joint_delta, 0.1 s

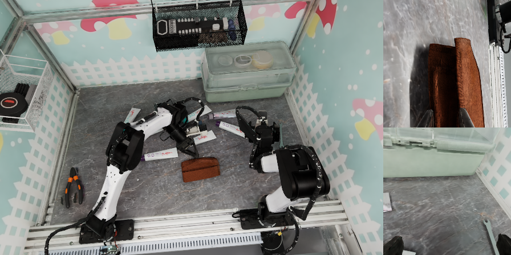R joints 0 89 19 49 21 -4, 371 -358 93, 88 -33 -34, -27 -94 21, 94. L joints -36 140 110 -73 54 46, 272 -54 54, -56 -57 -60, -72 -2 69, 20. Camera -132 -25 946, 52 -2 -86, -8 -100 -2

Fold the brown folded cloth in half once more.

L489346434554408484501
